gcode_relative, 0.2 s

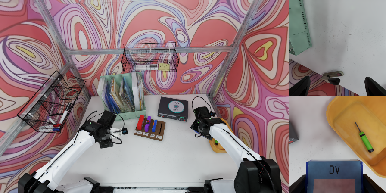R 310 -330 125, 37 -31 -88, -65 -76 -1, 79. L 258 246 163, 37 14 -92, -91 -15 -38, 85. Camera -89 3 843, 70 3 -71, 1 -100 -3

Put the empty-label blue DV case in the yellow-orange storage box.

T1 G91 G1 X17.3 Y-47.5 Z-5.5 A-0.1 B0.2 C-11.2 S37.5
T2 G91 G1 X0.0 Y0.0 Z0.0 A0.0 B0.0 C0.0 S85.6
